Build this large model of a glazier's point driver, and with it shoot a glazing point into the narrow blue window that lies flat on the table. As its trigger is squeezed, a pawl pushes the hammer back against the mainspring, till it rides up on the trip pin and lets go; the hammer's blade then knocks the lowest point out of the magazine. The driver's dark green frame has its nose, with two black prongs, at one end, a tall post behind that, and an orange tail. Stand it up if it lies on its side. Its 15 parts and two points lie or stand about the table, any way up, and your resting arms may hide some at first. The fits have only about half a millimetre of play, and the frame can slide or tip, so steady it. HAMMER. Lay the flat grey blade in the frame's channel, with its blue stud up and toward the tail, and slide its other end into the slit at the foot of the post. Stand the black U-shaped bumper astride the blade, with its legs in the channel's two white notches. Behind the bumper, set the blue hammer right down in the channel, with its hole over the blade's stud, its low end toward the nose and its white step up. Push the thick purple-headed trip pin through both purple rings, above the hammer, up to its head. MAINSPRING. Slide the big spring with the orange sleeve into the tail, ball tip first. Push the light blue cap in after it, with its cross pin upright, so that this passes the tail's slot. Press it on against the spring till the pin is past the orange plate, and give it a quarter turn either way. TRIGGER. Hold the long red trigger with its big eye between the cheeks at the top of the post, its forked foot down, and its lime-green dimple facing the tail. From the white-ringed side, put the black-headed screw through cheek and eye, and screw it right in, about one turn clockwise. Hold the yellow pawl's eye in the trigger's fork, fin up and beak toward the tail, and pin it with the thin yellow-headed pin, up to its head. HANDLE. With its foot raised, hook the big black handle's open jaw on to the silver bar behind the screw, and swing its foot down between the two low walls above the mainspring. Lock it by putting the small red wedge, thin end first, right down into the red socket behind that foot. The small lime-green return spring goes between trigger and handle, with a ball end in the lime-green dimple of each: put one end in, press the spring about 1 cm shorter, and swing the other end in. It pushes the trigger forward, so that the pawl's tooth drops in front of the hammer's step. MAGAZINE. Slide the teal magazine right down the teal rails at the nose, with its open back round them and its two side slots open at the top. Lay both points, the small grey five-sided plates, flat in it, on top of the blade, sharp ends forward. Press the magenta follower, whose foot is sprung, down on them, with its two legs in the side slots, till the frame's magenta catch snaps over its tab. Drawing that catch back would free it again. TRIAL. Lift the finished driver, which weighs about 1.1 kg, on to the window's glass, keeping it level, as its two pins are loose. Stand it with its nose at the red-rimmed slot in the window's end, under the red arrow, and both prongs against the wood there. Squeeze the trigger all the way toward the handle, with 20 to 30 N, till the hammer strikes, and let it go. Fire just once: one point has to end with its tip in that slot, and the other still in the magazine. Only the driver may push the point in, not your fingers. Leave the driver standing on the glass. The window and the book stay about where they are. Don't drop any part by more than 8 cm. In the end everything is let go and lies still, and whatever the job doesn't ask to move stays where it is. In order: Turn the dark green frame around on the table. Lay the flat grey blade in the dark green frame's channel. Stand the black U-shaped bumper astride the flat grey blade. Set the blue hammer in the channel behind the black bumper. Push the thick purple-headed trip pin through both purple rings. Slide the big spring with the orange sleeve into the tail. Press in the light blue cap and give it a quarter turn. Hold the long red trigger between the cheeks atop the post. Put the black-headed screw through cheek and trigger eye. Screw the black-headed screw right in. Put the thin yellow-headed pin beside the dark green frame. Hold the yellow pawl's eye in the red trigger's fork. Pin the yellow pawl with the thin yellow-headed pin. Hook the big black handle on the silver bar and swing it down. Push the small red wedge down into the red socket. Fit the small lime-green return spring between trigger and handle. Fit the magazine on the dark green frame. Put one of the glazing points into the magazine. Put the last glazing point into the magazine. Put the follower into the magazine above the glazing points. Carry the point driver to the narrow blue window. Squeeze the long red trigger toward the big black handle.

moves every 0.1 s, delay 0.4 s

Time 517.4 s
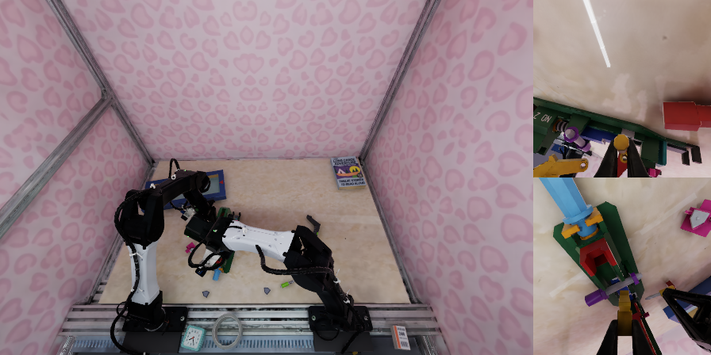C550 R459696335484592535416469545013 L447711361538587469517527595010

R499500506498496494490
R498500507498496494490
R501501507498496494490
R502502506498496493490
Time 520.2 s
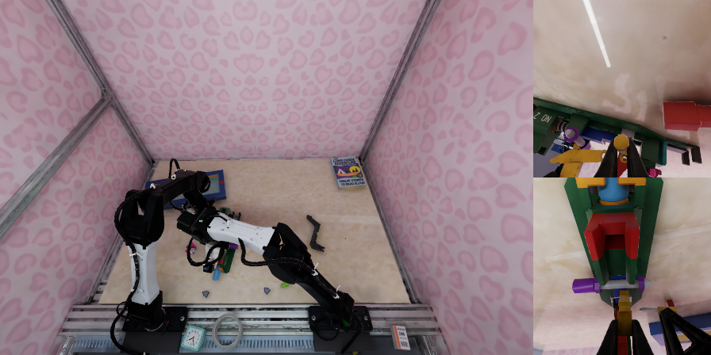C550 R458701341501595532402495518013 L447711361538587469517527595010

R501499503503499498490
hold
hold
hold
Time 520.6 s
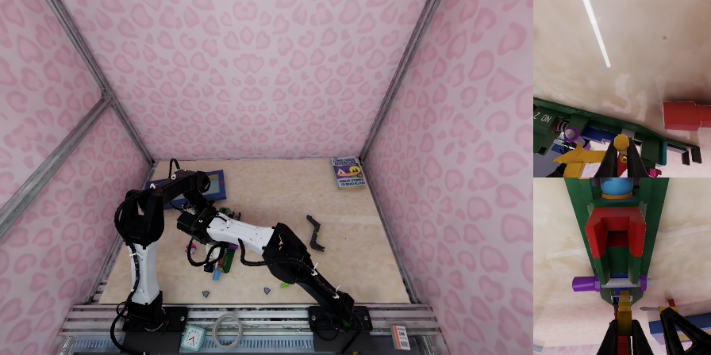C550 R459701342503594534402496517013 L447711361538587469517527595010

hold
hold
hold
hold
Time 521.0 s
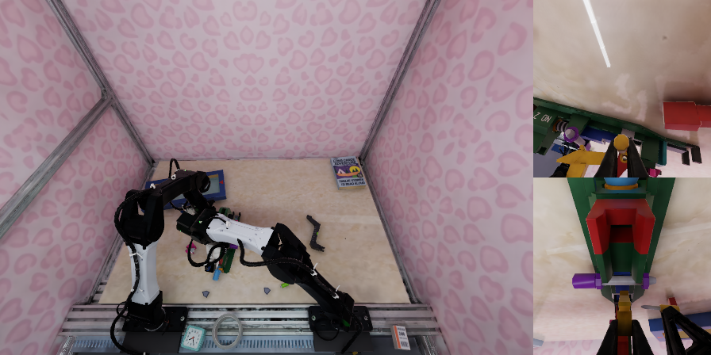C550 R459701343504593536401498516013 L447711361538587469517527595010

hold
R501503499501501499490
R503505499502501498490
R503505499502501499490
R503506500
R503506500
R503504501
R503504500
R503504500
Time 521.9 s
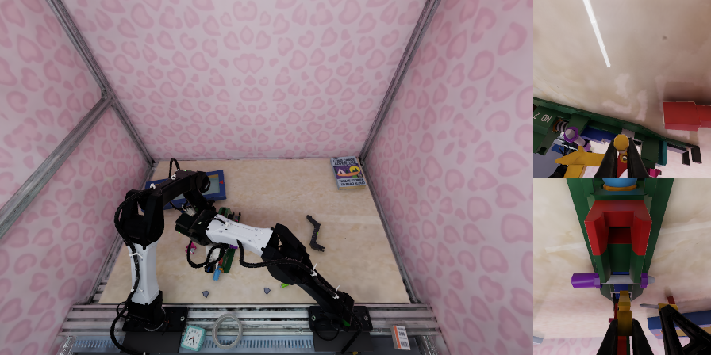C550 R459701342504593537401498516013 L447711361538587469517527595010

R502502500
hold
R500498501
R500498501
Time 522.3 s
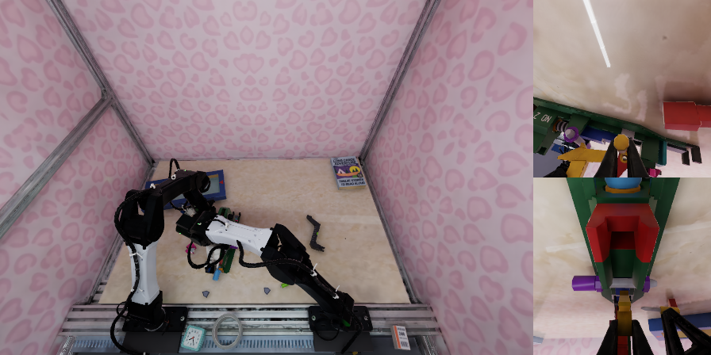C550 R459703342505593537401499516013 L447711361538587469517527595010

R501497500
R501497500
R501497500
R500497500
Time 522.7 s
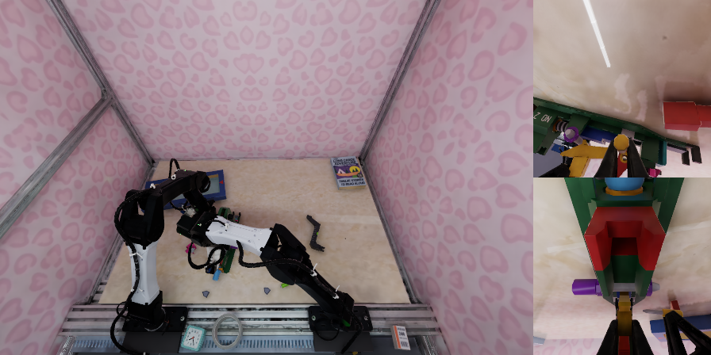C550 R459703342505592538401499517013 L447711361538587469517527595010

R500497500
R500497500
R500497501
R500497500
R500497500
R500497500
R500497501
R500497500
R500497500
R500497500
R500498500
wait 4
R501499502
